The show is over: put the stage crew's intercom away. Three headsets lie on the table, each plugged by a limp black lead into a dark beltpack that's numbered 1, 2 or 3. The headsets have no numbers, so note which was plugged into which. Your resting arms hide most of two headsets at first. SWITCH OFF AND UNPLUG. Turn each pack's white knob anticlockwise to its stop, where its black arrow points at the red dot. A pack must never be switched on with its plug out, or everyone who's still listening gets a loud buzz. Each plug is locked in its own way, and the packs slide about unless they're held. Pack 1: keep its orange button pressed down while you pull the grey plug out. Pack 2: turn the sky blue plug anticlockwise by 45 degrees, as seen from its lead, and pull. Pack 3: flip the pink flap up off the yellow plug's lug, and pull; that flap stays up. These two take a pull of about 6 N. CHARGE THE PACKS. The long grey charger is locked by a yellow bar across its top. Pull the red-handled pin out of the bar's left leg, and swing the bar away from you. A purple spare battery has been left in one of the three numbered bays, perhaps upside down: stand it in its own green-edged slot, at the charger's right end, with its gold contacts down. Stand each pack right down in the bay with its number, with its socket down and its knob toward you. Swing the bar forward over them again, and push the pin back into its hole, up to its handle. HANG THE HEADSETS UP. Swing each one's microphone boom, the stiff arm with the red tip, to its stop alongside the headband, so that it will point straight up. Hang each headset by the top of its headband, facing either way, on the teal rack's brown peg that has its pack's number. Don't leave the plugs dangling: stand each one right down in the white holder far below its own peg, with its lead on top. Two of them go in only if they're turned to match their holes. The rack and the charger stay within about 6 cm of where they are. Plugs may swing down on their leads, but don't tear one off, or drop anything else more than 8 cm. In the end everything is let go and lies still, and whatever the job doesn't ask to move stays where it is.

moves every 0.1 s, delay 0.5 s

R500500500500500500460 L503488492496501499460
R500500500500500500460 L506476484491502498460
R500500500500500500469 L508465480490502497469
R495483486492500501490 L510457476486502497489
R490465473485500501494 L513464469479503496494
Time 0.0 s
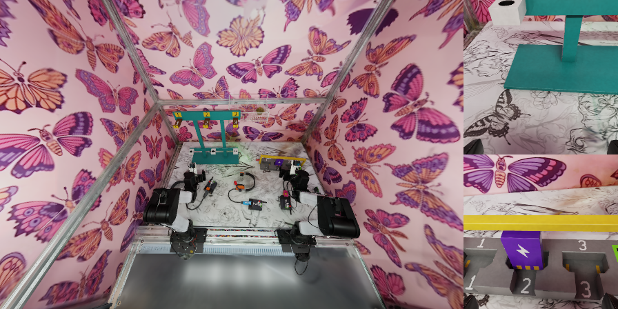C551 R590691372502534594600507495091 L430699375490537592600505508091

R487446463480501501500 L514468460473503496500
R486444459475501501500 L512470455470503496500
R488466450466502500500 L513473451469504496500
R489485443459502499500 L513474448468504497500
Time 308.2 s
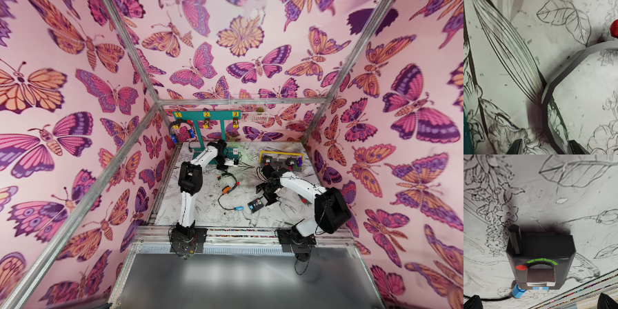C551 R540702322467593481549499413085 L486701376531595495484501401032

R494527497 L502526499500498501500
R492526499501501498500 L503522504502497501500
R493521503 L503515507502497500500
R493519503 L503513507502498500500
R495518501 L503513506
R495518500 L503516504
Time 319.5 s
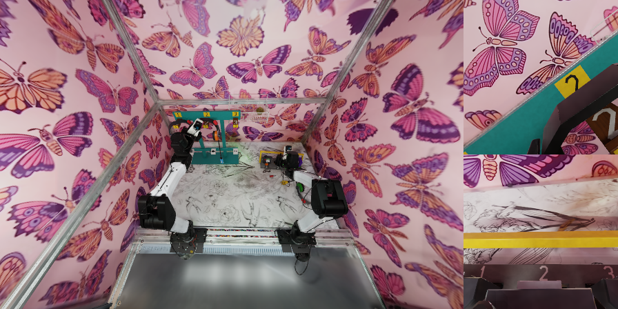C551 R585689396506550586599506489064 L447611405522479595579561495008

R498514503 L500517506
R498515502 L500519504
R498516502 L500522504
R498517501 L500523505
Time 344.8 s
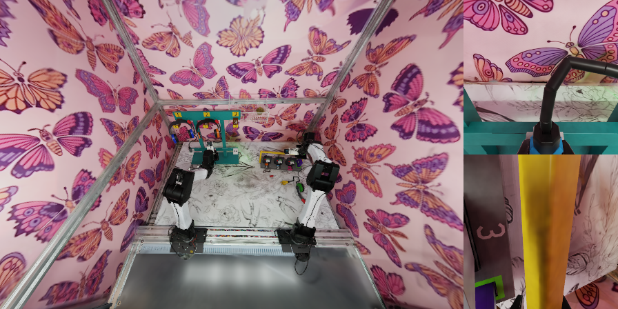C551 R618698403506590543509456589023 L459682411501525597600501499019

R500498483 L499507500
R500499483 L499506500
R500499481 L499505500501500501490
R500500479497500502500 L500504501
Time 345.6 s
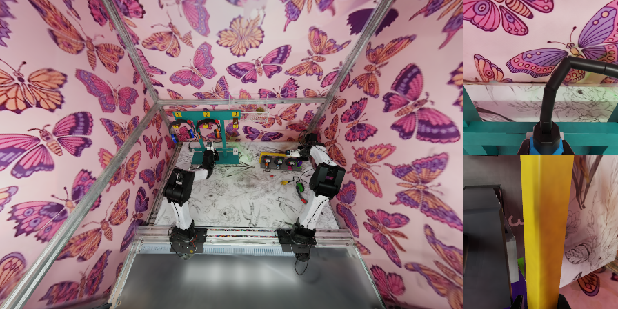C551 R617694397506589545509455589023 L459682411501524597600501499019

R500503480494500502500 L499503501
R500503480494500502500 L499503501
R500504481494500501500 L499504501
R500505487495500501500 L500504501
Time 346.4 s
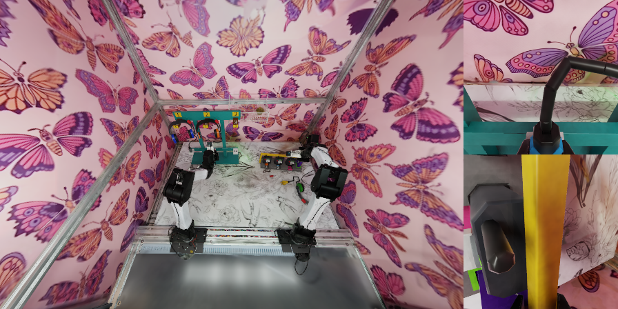C551 R617693393505590544510456589023 L459682411501524597600501499019

R500504497 L500503501
R500504497 L500504501
R500504497 L500504501
R500504497 L500503501
R500503497 L499504501
R500503497 L499503501
R500503498498500500510 L500503501502500501515
R499504498498500500510 L500504501502500501515
R500503499499500500505 L500503501502500501512
R500501502 L499496500
R499501502 L500496499
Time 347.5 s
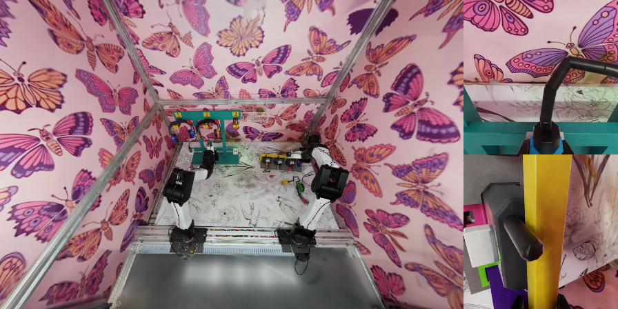C551 R617693393505590544510456589023 L459682411501524597600501499019

R499501502 L500496499
R499501502 L500496499
R499501502 L500496499
R499501502 L500496500
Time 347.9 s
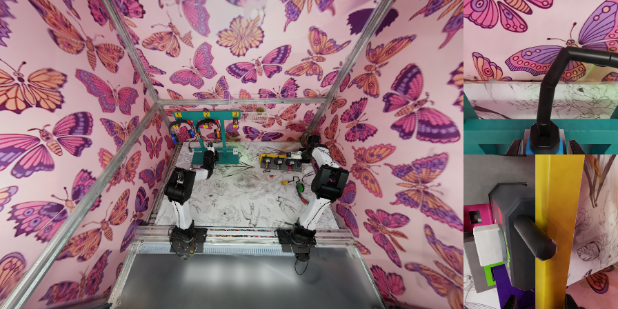C551 R617694392504591542510458590033 L459684412501524597600502499033

R499501502 L500496500
R499492500 L500492486
R499483498 L501487472
R499474497 L501483460
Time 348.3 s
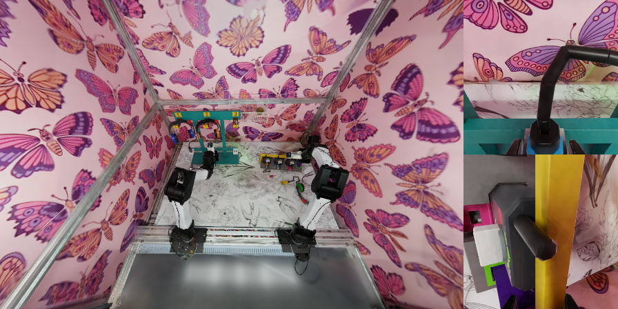C551 R617694392504591542510458590033 L459684411501524597600503499033

R494467494500500501500 L496479458497500500500
R490461493 L490475460496500501500
R487458493502500501500 L484475462494499502500
R483457499505500501500 L480482461490499503500
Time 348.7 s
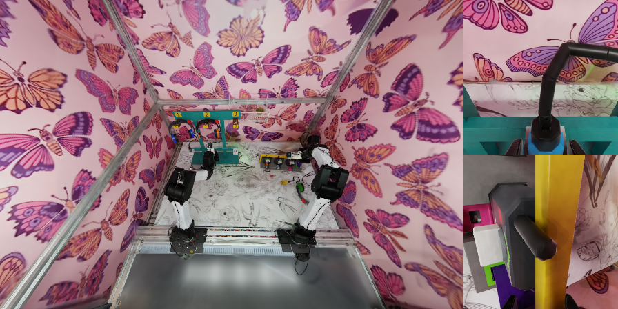C551 R617693391504591541510458590033 L459684408501524597600503498033

R477455509509499501500 L477490461486500504500
R474456514512499501500 L473496461483500505500
R472461516512500501500 L473500459480500504500
R473465517513501501500 L475503457479500504500
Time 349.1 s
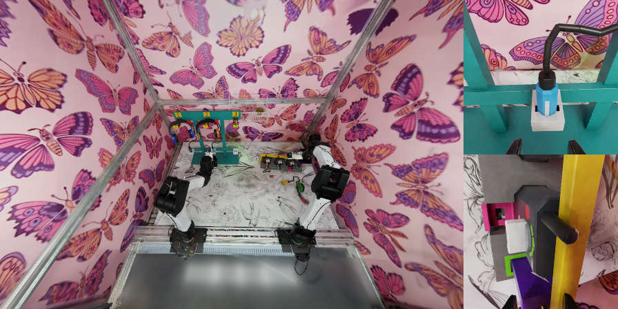C551 R615692383501596529511471595033 L457679394502527596600504497033

R473468518513501502500 L476503456478501504500
R472472518513501502500 L476498457479500503500
R471476517512501502500 L476493458480500501500
R470479517512501503500 L477490457482499500500
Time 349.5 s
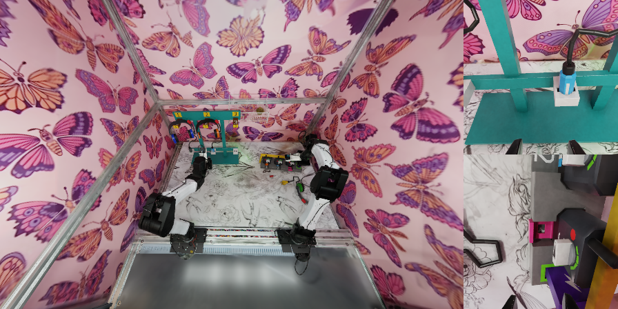C551 R606689377497598518509483598033 L448673384499538593600507498033

R470483516511500503500 L477491455481498499500
R469485516511500503500 L478492454481497499500
R469486516511500503500 L479491455482497498500
R467489516511500503500 L479491454482496497500
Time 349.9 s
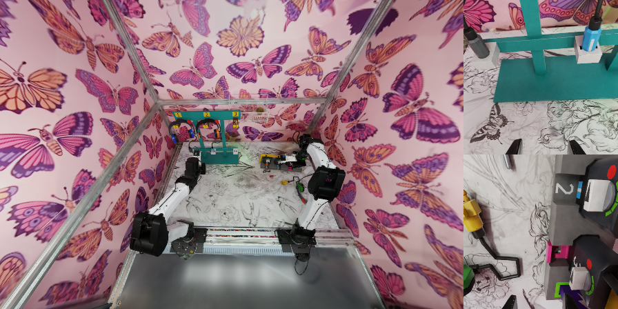C551 R598689374495599511508489599033 L440674372496555583599510498033

R467491516510500504500 L479490453482495496500
R469491518511501504500 L482490456484495496500
R469495519511501504500 L483490456484494495500
R470499519510501504500 L485491458486493494500
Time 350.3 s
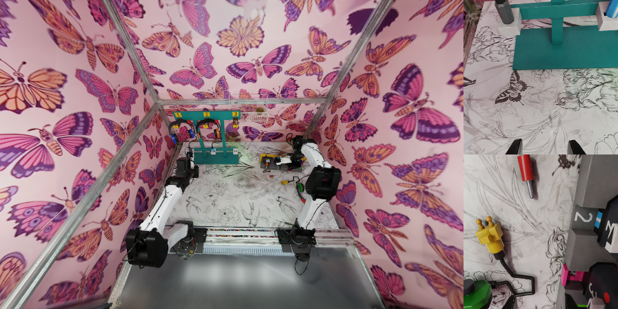C551 R588692369493600502505498600033 L430672359492570571600510502033

R471501520510501505500 L487490461487493494500
R476499524512501505500 L492491470491496495500
R479502525512502505500 L495491474493497495500
R481504527513502505500 L496492477494496496500
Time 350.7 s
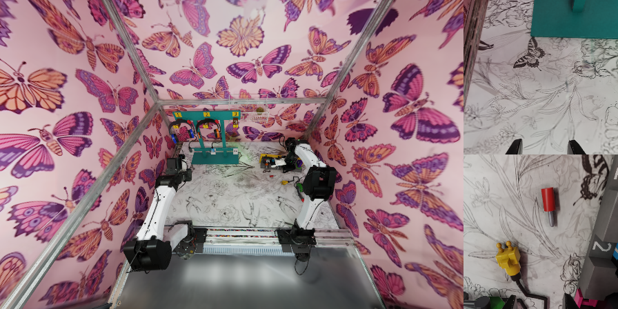C551 R581694366493600497503504600033 L423670350489580559599508507033

R481504529513501505500 L496490480495496496500
R481504531514501505500 L497490483496497497500
R482503533515501505500 L497490485497497497500
R482503532514501505500 L498491486497497497500
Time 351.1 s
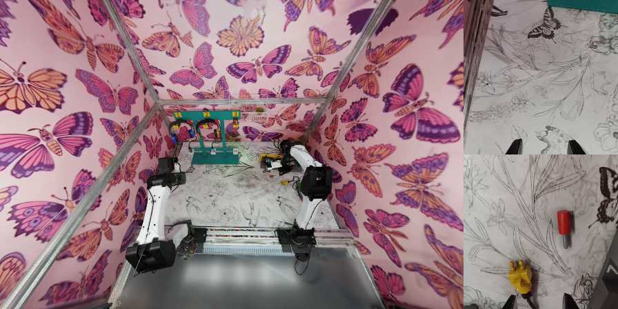C551 R576697363493599492501508600033 L417669341489586549599505514033

R482502533514501505500 L498491487497497497500
R482502533514501505500 L498491488498497497500
R483501533515501505500 L499491490498498498500
R485499533515502505500 L500492492
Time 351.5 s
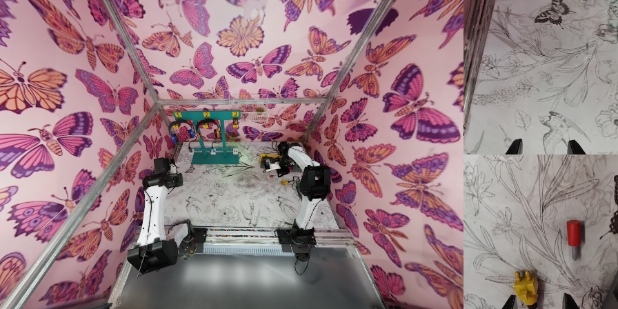C551 R574700361493599489501511599033 L415668337489589544598503519033

R486497533515502505500 L501492494
R486496534515502505500 L501492495
R486496533515501505500 L501491496
R486496533515501505500 L502491496
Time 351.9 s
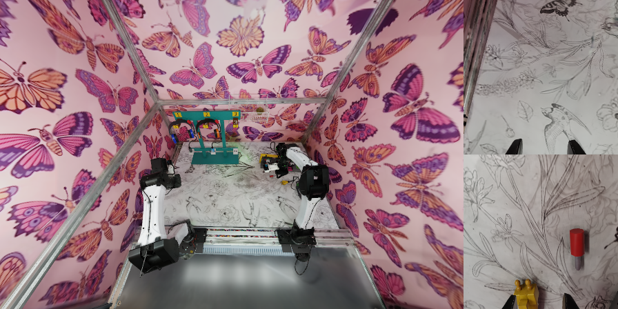C551 R573702361493599488500512599033 L414668335489591541597502522033

R488495532515501505500 L502491497
R491495529513501504500 L501493497
R495495525511501503500 L501495497
R496495520509501502500 L501497498
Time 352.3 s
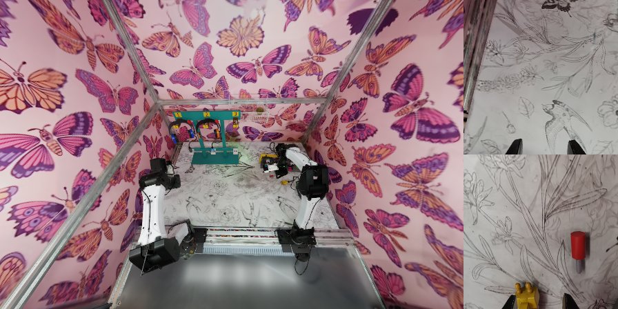C551 R572702361493599488501512599033 L414668334489591539598502522033

R498497513507500501500 L501498499
R500498507504500500500
R500499503
hold
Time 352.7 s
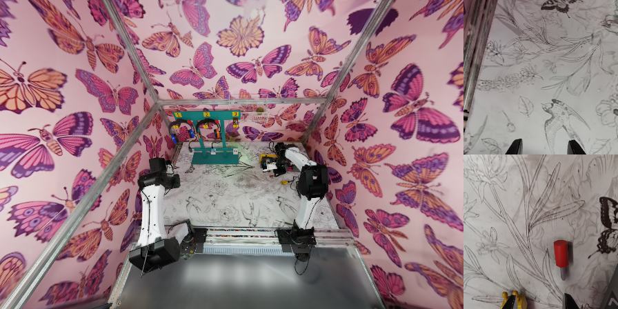C551 R570702366490599496501505600033 L414666333490591540597501522033

R501499498
R501499498
R501499498
R501499498
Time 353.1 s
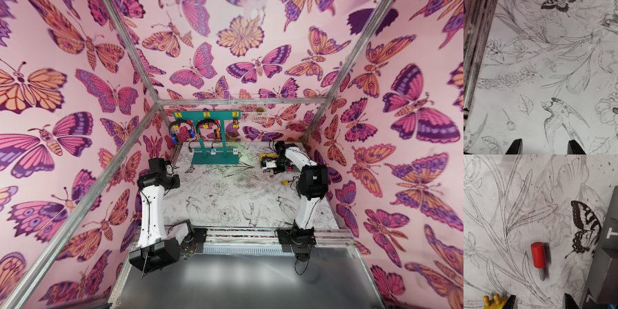C551 R569702370489599501502499600033 L414666333490591540597501522033

R501499498
R501499498
R501499498
R501499498
R499508497500496493500
R497518495501492486500
R495526495501490482500
R497527499502490482500
R501524504503492484500
R506525506503496488500
R508526505501498492500
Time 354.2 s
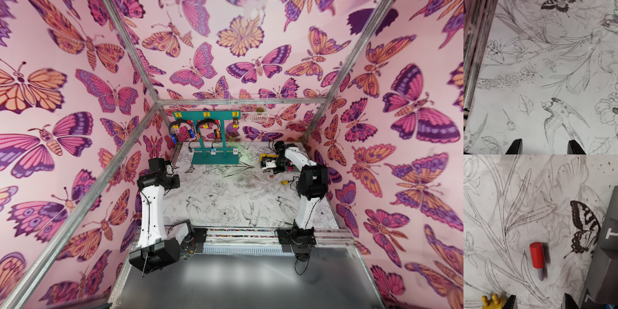C551 R568703369494600501499499600033 L414666333490591540597501522033

R507525504500499495500
R506523505499499496500
R505521504499499497500
R504521502499499497500
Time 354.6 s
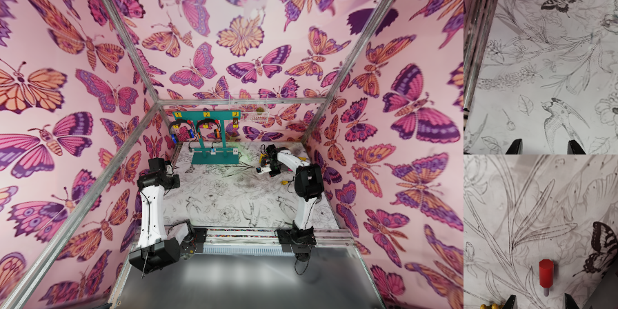C551 R566708367508600503488498599033 L414666333490591540597501522033

R504522501498499498500
R504519501498499498500
R503516501498499498500
R503514500498499498500
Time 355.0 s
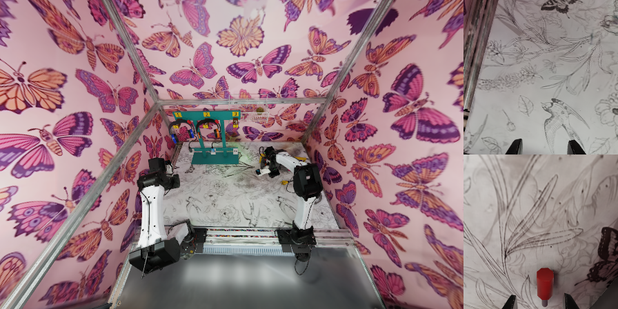C551 R567712368511599504488497599033 L414666333490591540597501522033

R503513500498499498500
R503513499498499498500
R503513499497499498500
R503511498497499499500
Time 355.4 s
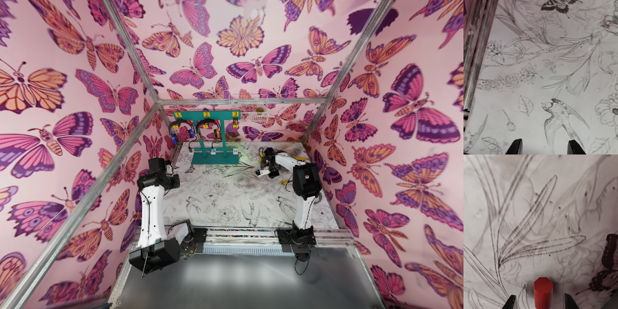C551 R567714368512599505488497599033 L414666333490591540597501522033

R502507499
R501501501
hold
hold
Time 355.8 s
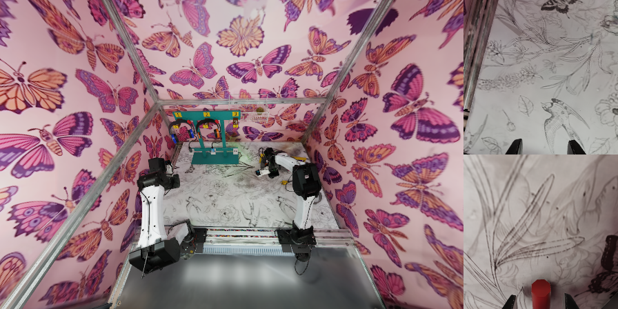C551 R567716368513599504488498599033 L414666333490591540597501522033

R501501501500500500467
R501501501500500500467
R500501500500500500486
R500501499500500500488
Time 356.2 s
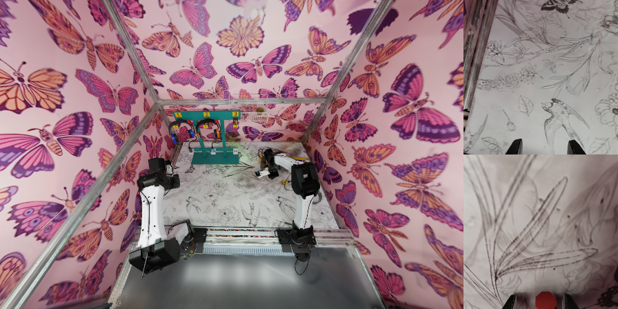C551 R567717368513599502487499599033 L414666333490591540597501522033

R500501499500500500488
R500501499500500500488
R497483501504499499490
R494466503508498498490
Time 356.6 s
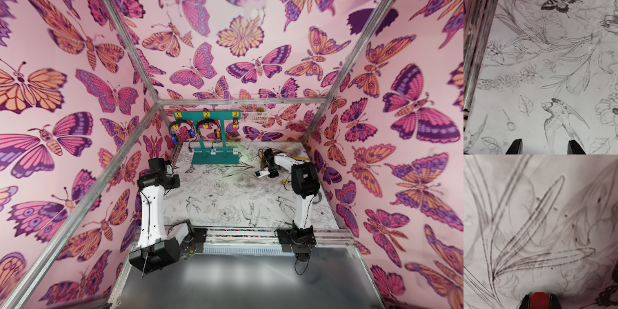C551 R567717368513599503487499599013 L414666333490591540597501522033

R490465507515497496490
R485464510522495496490
R482470513527496496490
R482476518530497497490
R482478524532500498490
R481476527534501500490
R480472530535502502490
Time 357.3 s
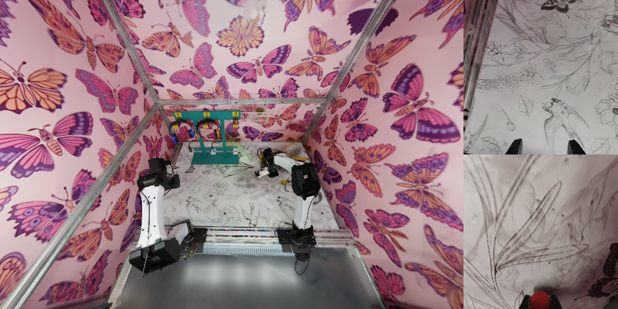C551 R565713368517598510482493598013 L414666333490591540597501522033

R479469531537503504490
R478468532537504506490
R477467531538505507490
R476465531538506508490
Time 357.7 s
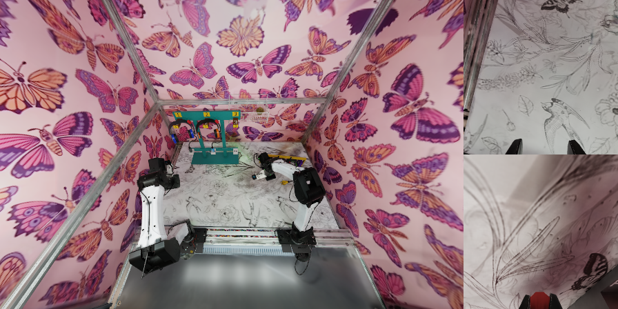C551 R560713368521593531474475593013 L414666333490591540597501522033

R476463531538507510490
R476460531538508512490
R476461530538508513490
R477463527537509515490
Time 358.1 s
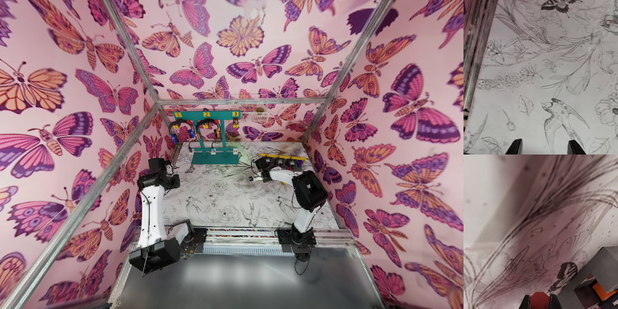C551 R555714372522582553472453584013 L414666333490591540597501522033

R477468525535510515490
R484471520527509513490
R486470519526509514490
R487469517525508515490
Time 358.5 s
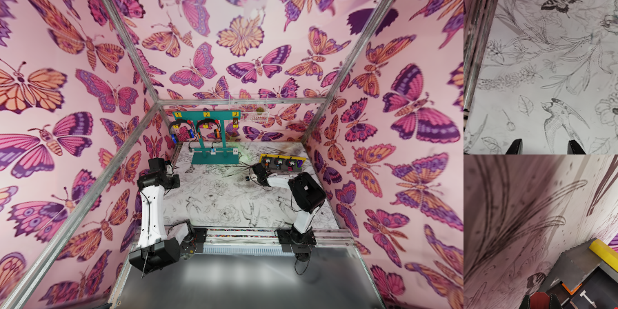C551 R549711377521565573475431568013 L414666333490591540597501522033

R487473515524508515490
R489476511519506512490
R491475510518506512490
R491474510518507513490
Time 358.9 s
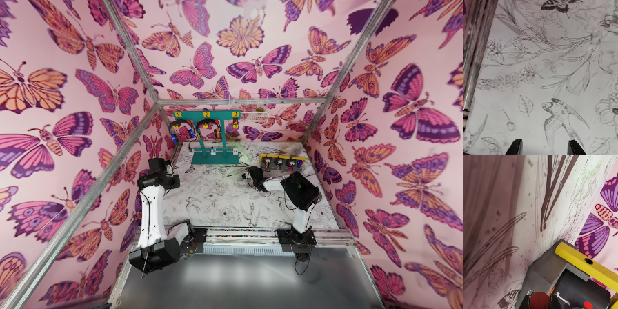C551 R544709381521549585482417552013 L414666333490591540597501522033

R490476509518507513490
R489478509518507513490
R490476509517506513490
R492474509515505512490
